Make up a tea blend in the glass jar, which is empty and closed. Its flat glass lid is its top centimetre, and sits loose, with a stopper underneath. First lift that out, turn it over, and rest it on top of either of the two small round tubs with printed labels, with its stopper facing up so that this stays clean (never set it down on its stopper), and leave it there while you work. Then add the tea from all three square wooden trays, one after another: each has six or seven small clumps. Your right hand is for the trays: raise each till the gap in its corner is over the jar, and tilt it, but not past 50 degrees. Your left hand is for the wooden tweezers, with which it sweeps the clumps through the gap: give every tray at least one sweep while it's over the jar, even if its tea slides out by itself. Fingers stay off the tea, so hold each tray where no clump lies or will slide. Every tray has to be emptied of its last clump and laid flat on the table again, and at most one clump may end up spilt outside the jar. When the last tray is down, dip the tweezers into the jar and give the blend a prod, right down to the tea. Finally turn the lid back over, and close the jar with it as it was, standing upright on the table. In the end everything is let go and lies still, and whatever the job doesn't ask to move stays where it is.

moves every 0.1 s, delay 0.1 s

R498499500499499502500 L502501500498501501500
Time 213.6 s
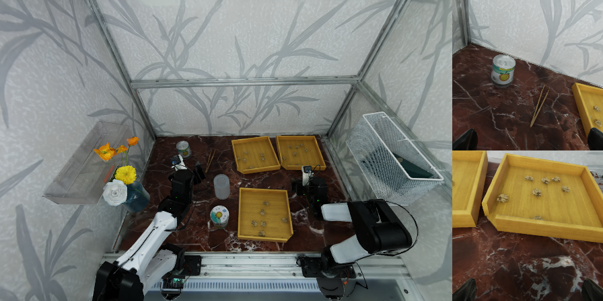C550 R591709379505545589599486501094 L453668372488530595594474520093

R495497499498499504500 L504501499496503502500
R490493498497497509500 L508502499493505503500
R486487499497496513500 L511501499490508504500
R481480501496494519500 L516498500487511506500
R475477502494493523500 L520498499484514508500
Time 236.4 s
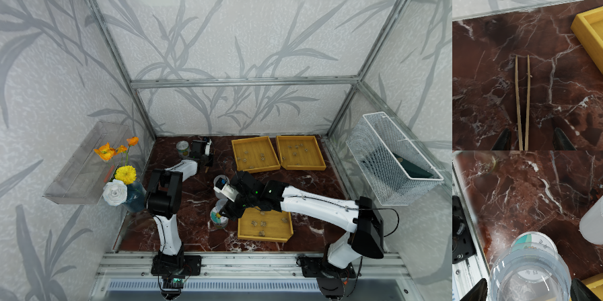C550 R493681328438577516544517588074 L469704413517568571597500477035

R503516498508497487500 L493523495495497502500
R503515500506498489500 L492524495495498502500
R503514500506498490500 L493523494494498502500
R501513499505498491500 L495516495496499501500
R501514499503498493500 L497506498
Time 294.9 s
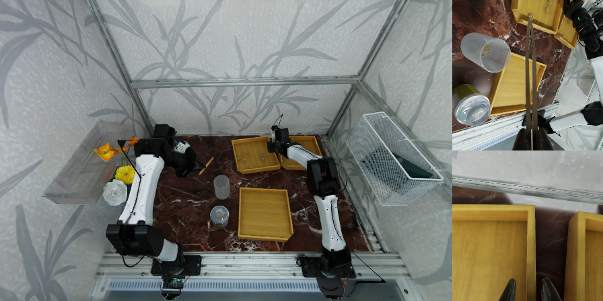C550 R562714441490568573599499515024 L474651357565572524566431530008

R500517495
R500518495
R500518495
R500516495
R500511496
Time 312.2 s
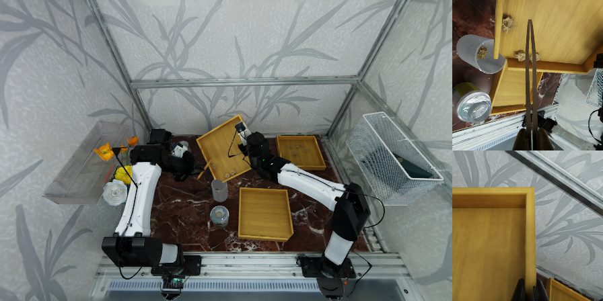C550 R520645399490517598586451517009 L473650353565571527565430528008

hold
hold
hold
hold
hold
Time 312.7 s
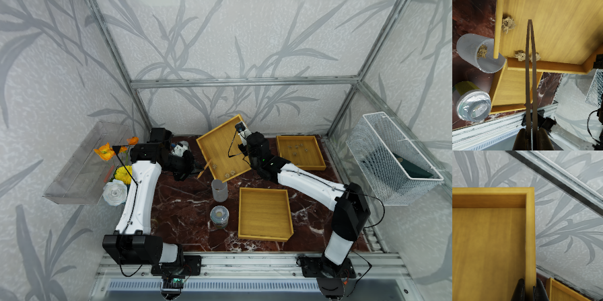C550 R520645399490517598586451517009 L473650353565571526565430529008

hold
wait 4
L505501498500502500492
L510502496500504500492
L521504492499509500492
L530506490498513500492
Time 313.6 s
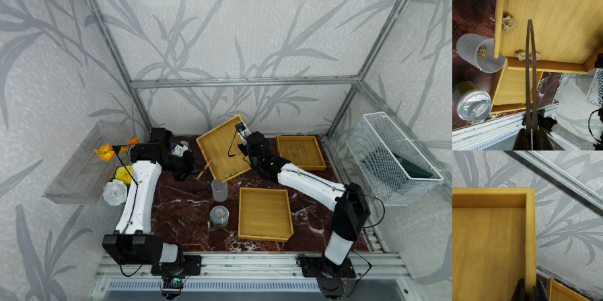C550 R520645399490517598586451517009 L473650353565572525566430528008

L537508488497515501492
L540509489496516501492
L537507490497515501492
L533506493497513501492
L524509499496509501492
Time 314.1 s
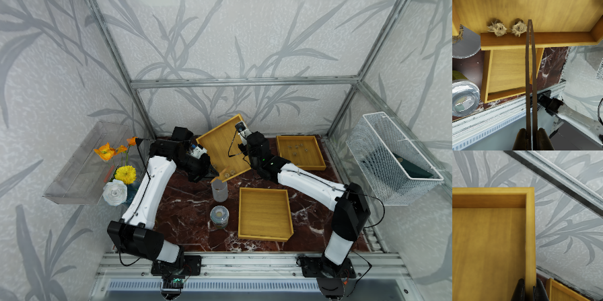C550 R520645399490517598586451517009 L488653348568573507571432516008

L519511505496506501492
L513513508495503501492
L511513509495502501492
L503511505496500501492
L497509500497498501492
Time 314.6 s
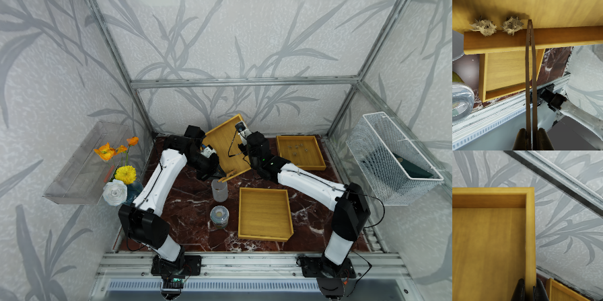C550 R520645399490517598586451517009 L494658351567574498573434516008

L491508496498497501492
L488510494497496501492
L483512493496494502492
L482513492496494503492
L482513492496494503492
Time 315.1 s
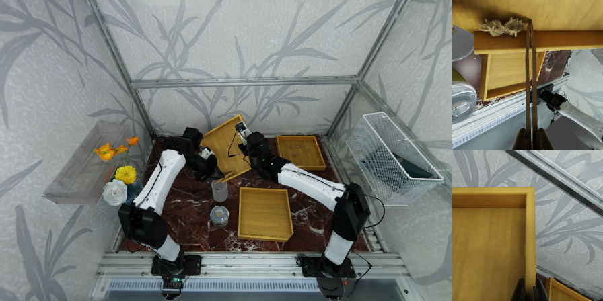C550 R520645399490517598586451517009 L492660350568573498572434521008

L482513491496494504492
L482513491496493504492
L482514491495493504492
L482514491495493504492
L483513491495493504492
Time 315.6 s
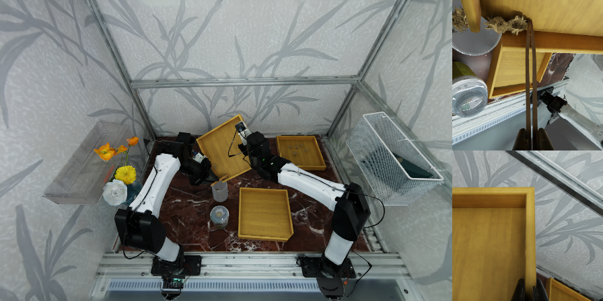C550 R520645399490517598586451517009 L486663349568573499571435528008

L483514489495493504492
L484514488495494504492
L485509483498494503492
L487503479500495503492
L487493472506495502492
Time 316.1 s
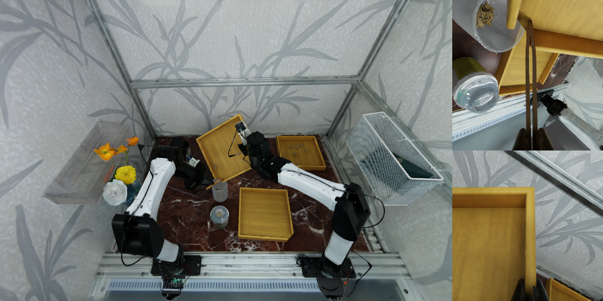C550 R520645399490517598586451517009 L481666346567574501569437536008

L487485469510495502492
L486480487511494502492
L487477508510493502492
L488480525507493502492
L488480531506493502492
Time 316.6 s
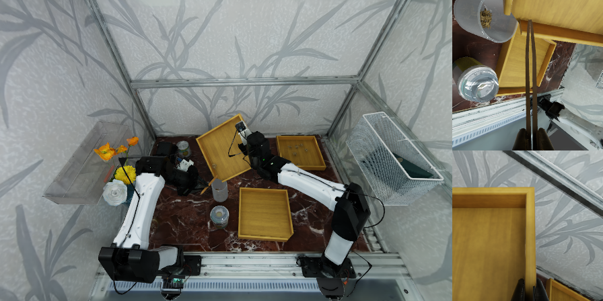C550 R520645399490517598586452517009 L476656343567572518566431529008

L490484527505494502492
L491486522505495502492
L493490516503496502492
L493493513503496502492
L495497509501497502492
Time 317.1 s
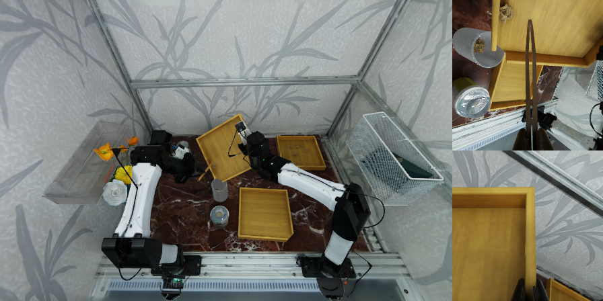C550 R520645399490517598586452517009 L474650351567570525565429527008

L496501505500497502492
L497502503500498502492
L497502502499498502492
L497502502499498502492
L497502502499498502492
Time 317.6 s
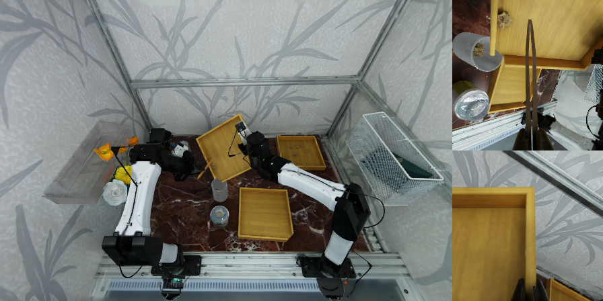C550 R520645399490517598586452517009 L473649353566570526565429527008

L498503501
L498502500
hold
hold
hold
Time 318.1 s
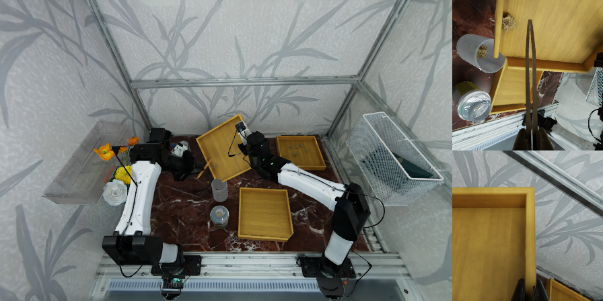C550 R520645399490517598586452517009 L472650353565571527565430528008

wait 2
L499505505498500500492
L498509509496499500492
L497515516494499500492
L497518521493499500492
L499516522494500500492
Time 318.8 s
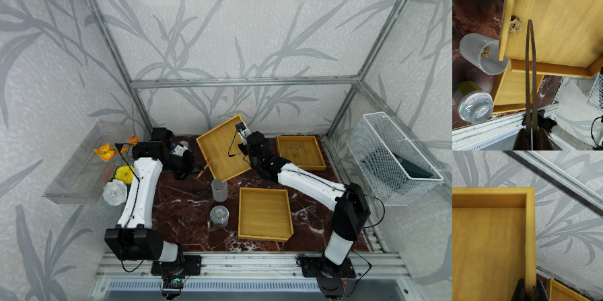C550 R520645399490517598586452517009 L472653356564573523565432533008

L501513521495500500492
L503509510497501500492
L506506500498502500492
L508506491498503500492
L509508487497504500492
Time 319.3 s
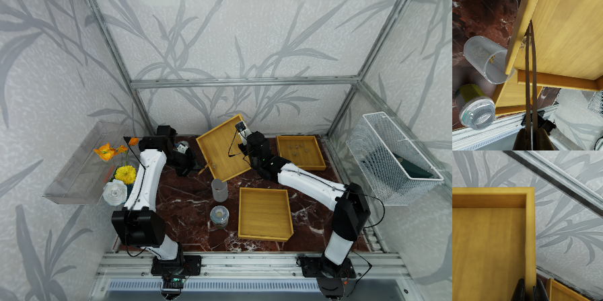C550 R520645399490517598586452517009 L472658361564574518565434538008

L510510483497504500492
L510509481497504500492
L510508479497504500492
L509508480497504500492
L509508481497504500492
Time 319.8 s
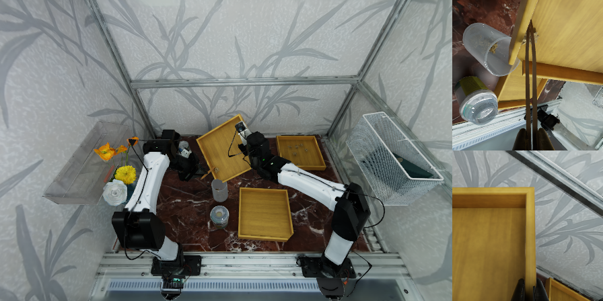C550 R520645399490517598585451517009 L475662355565575512567436539008

L509508481497504500492
L509508481497504500492
L508509480496504500492
L507509480496504500492
L506510480496503500492
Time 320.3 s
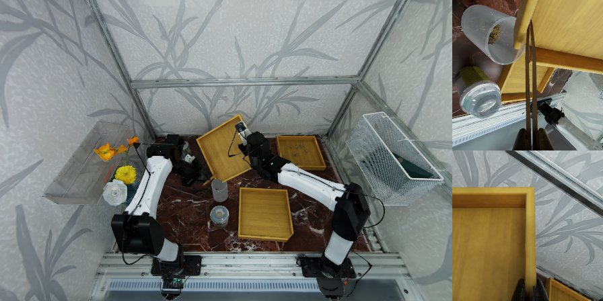C550 R520645399490517598586451517009 L477665351565576506568438538008

L503506478498502500492
L501501475500501500492
L497492470505500499492
L494485465509499499492
L492477482511497499492
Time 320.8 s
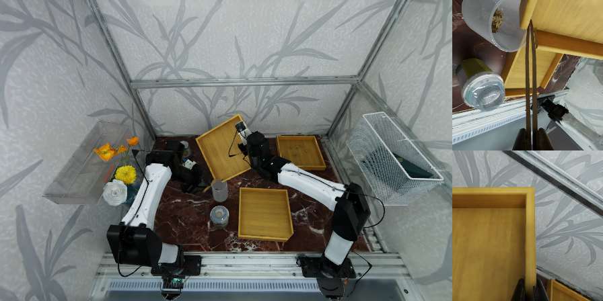C550 R520644399489517598586452517009 L477665342565575509569436535008

L491472503511496499492
L491473522509495499492
L492474530508496500492
L493478527507497500492
L494481523506498500492
